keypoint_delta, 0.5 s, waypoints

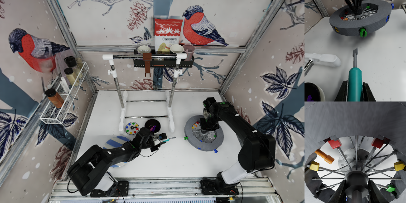R 345 766 396, 0 100 1, 100 0 -5, 32. L 82 785 332, 84 44 32, 26 20 -94, 21. Camera 894, 1 77 63, 100 -1 0

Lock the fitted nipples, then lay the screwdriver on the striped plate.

R498497499532501502468501501 L506501528508487463520514423
